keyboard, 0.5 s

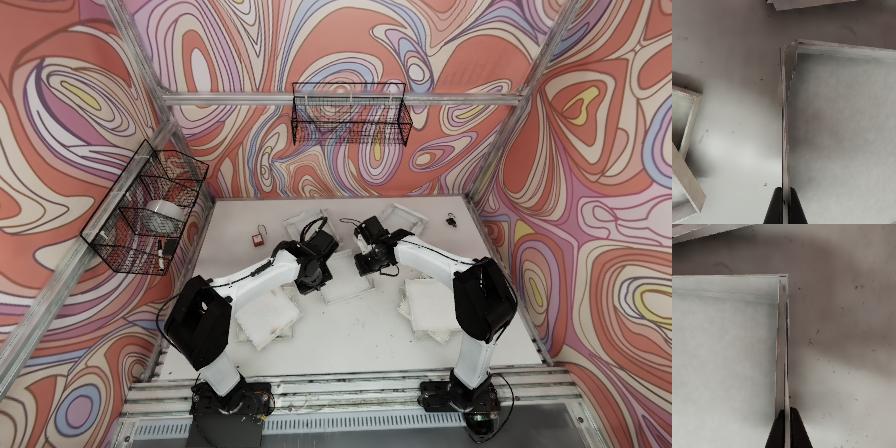R 97 792 476, -25 93 26, 91 14 39, 4. L -54 773 410, 8 96 27, 89 -19 41, 4. Camera 871, 1 77 64, 100 -1 0

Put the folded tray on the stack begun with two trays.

R> a88 r7 s52 e9 x4 L> a97 r6 s30 e9 x4
